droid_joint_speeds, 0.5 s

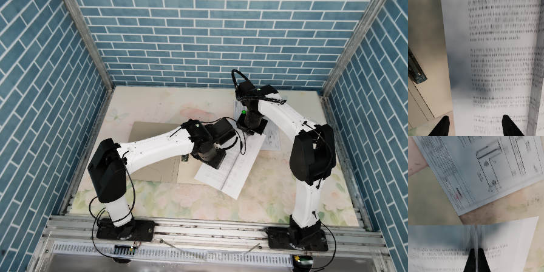R joints 26 113 99 -70 6 51, 369 -142 137, 14 -3 -99, -42 -91 -3, 2. L joints -55 99 83 -58 -8 -28, 235 4 151, 28 -14 -95, -45 -89 0, 56. Camera -181 3 906, 56 4 -82, 5 -100 -1

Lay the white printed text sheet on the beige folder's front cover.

[0.12, 0.16, 0.23, -0.08, 0.01, 0.08, 1.00, -0.05, 0.11, 0.12, -0.03, -0.01, -0.05, 0.40]
